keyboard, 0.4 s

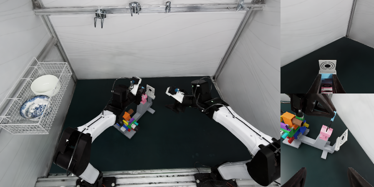R 153 628 480, -71 52 47, 38 -28 88, 71. L 5 621 553, 61 21 77, 78 1 -62, 21. Camera 875, 0 77 64, 100 1 0

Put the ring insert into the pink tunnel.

L> a1 f2 s1 k1 j1 x11
